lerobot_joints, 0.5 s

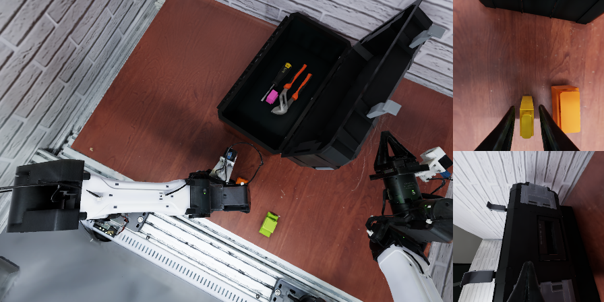R joints -6 90 38 52 -41 90, 434 -245 228, 83 56 -2, -2 0 -100, 0. L joints -61 97 53 -34 -20 -59, 200 55 26, 38 0 -93, 1 -100 0, 34. Camera 143 3 754, 20 10 -97, 44 -90 -1
{"right_j1.pos": -5.9, "right_j2.pos": 90.3, "right_j3.pos": 38.2, "right_j4.pos": 51.9, "right_j5.pos": -40.8, "right_j6.pos": 90.4, "right_grip.pos": 0, "left_j1.pos": -61.3, "left_j2.pos": 96.7, "left_j3.pos": 52.5, "left_j4.pos": -33.9, "left_j5.pos": -20.3, "left_j6.pos": -59.4, "left_grip.pos": 38}

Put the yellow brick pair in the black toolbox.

{"right_j1.pos": -5.9, "right_j2.pos": 90.3, "right_j3.pos": 38.2, "right_j4.pos": 51.9, "right_j5.pos": -40.8, "right_j6.pos": 90.4, "right_grip.pos": 0, "left_j1.pos": -60.5, "left_j2.pos": 97.8, "left_j3.pos": 53.0, "left_j4.pos": -33.6, "left_j5.pos": -19.8, "left_j6.pos": -57.7, "left_grip.pos": 0}
